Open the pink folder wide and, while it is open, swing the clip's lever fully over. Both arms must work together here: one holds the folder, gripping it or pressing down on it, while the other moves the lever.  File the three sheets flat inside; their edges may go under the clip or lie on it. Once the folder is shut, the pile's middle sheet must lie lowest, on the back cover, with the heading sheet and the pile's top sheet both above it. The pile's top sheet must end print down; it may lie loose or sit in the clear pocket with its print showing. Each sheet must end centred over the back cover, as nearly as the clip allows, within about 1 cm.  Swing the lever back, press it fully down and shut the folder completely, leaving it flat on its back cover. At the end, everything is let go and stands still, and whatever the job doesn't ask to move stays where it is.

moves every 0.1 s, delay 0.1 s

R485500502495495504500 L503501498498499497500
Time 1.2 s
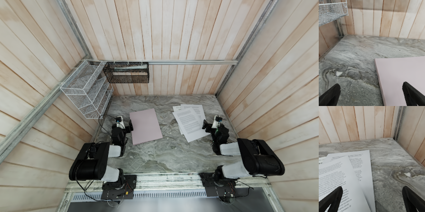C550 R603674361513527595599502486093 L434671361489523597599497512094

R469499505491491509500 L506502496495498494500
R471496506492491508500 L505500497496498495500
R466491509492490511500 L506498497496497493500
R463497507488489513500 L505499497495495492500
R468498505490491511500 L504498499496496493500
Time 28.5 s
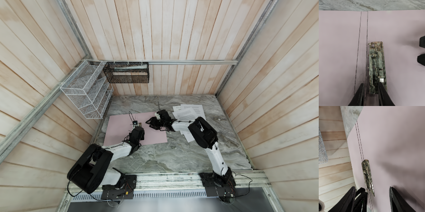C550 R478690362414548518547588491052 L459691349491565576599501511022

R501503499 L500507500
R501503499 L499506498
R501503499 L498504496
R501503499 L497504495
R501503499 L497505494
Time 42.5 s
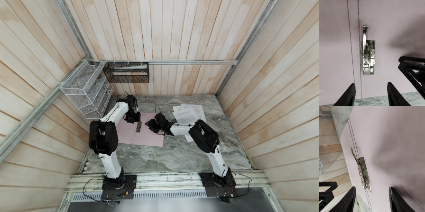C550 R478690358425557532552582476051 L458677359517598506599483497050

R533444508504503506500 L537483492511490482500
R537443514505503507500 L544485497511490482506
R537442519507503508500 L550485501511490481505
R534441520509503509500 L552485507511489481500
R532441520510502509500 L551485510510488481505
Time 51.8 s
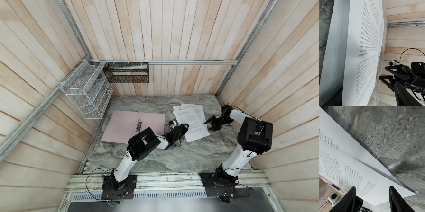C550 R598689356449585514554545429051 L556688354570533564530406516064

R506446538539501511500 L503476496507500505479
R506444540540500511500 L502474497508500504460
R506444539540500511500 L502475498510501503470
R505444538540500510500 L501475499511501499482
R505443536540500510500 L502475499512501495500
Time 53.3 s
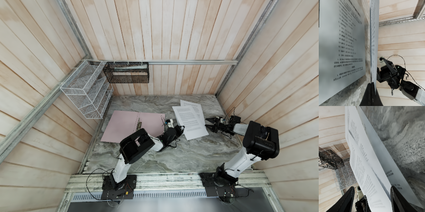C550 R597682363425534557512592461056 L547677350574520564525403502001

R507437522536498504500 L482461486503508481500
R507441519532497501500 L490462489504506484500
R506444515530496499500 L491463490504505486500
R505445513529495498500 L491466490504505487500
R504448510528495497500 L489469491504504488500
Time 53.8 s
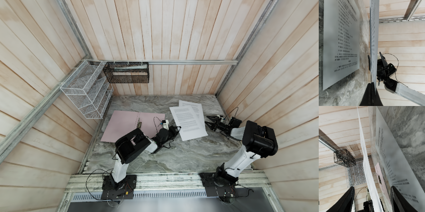C550 R597677367425517565500597475056 L541673347579512560514401503001

R502451507526495497500 L489471492504504489500
R502451506526495496500 L490472492504503489500
R501451505526495495500 L490471492504503489500
R501452504526495495500 L490471492504503489500
R500453503525495494500 L492471493504503490500
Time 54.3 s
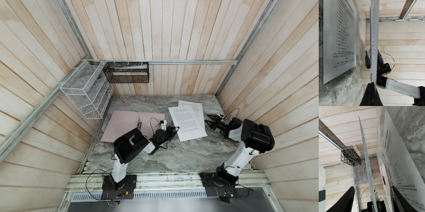C550 R598676369426508566494598481056 L538672346581508558508400503001

R500455502523495492500 L494473494504503492500
R500455501522496491500 L496474495504502493500
R500457500521496491500 L497476495504502494500
R500458500521496491500 L497478495503501494500
R500460500520496491500 L497479495503501494500
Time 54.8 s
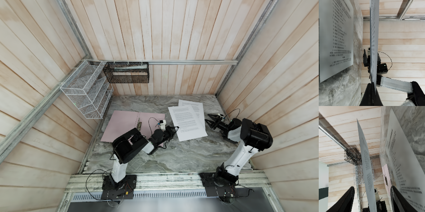C550 R598674370425504566492598485056 L537670345583505556505400502001

R501465501518497491500 L497482497503501495500
R502472502516499492500 L499488498502501496500
R502482503512500494500 L499496499
R502491502507501496500
R502496502504501498500 L500502500
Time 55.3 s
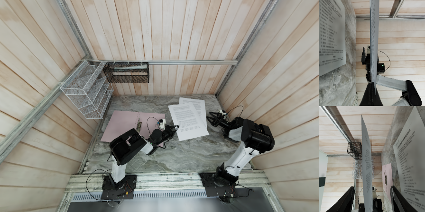C550 R597665369423499563498600499056 L536664345583499555499400499001

R502499502
R502500502
R502501501
R501503501
R501503501
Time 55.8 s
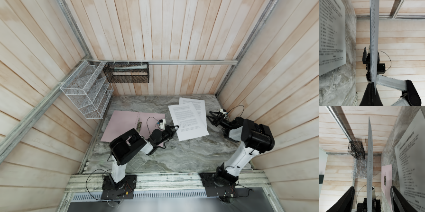C550 R598663370423498563500600503056 L536664344583499555499400500001

R501503501
R500503501
R500503500
R500503500
R500503500
R490502502498500500491
R480501503498501500491
R472499505498502499482
R465496504499502498486
R476495502500502498481
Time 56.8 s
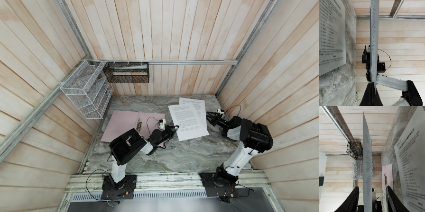C550 R592664371422500563499600499038 L536664344583499555499400500001

R489496501501503498487
R498499500501503498493
R499499498501503498500
R498499497
R498498497
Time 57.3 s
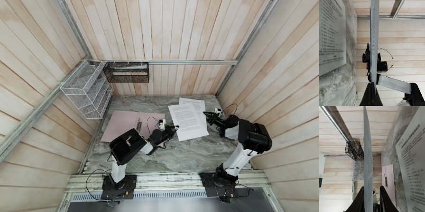C550 R588664372423501564500600498022 L536664344583500555500400500001

R498497498502500499492
R499497499502500499492
R499499499501500500495
R499499499
R499498499
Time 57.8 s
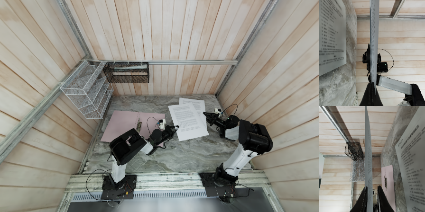C550 R588664371424501565501600499015 L536664344583500555500400500001

R499498500
R499498500501500500486
R499499500500500500486
hold
hold
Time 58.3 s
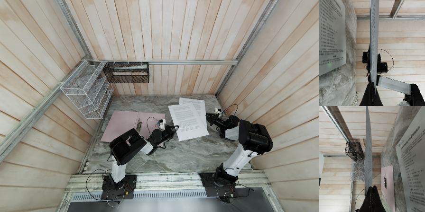C550 R588663371424501565501600500000 L536664344583499555499400500001

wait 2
L500501500500500501536
L500501500500500501536
L500501500500500501523
hold
R501502500
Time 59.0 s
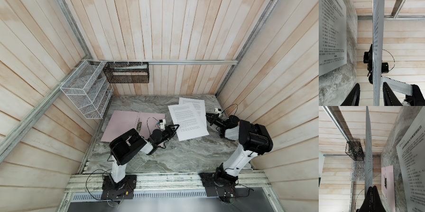C550 R588663371424501565501600501000 L536665345583500555500400501035

hold
L500498500
L500498500
L500498494501493499500
L500498488500486499500
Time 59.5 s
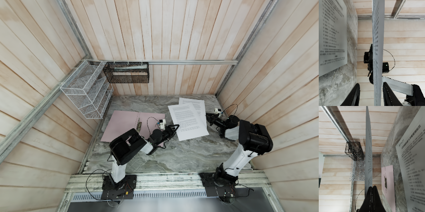C550 R588663371424501565501600500000 L536665345583501556500400500036

L499497483500480499500
L497497479500477499500
L491496484500474498495
L486497489500472498495
L484497496500477499481
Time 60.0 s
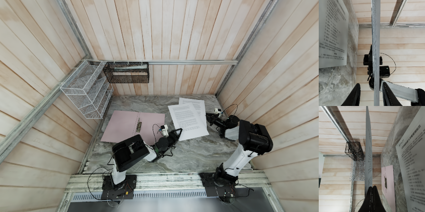C550 R588663371424501565501600500000 L540665336571501570501400500033

L483497501500484499484
L485496504500490499476
L489495503500494499484
L482486501500498501500
L474478501499500504500
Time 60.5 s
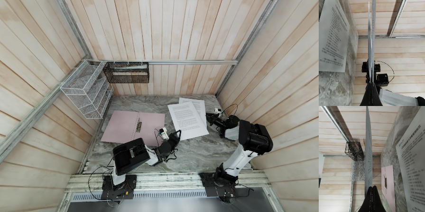C550 R588663371424501565501600500000 L537663335561499579500400499000

L468473501499502505500
L464478500498503509500
L464494497495505515500
L462507496493505521500
L474517495493505519500
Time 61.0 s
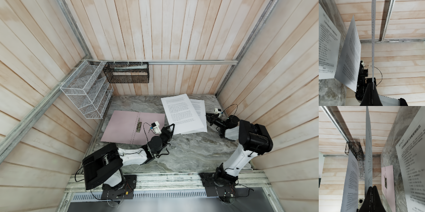C550 R588663371424501565501600500000 L523645338559498581501400496000

L475519495493506520500
L473522495492506521500
L464516497492506522500
L473513494493505517500
L476513494493506518500
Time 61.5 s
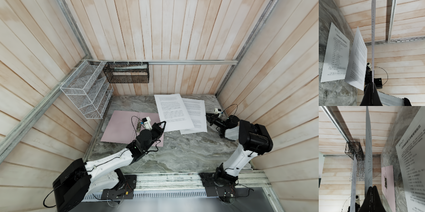C550 R588663371424501565501600500000 L509640340560509580517401498000

L476511496492507520500
L468501498493507520500
L476497497495505515500
R486501497500499499500 L478499494495507516500
R472503493500498498500 L476504495493508519500
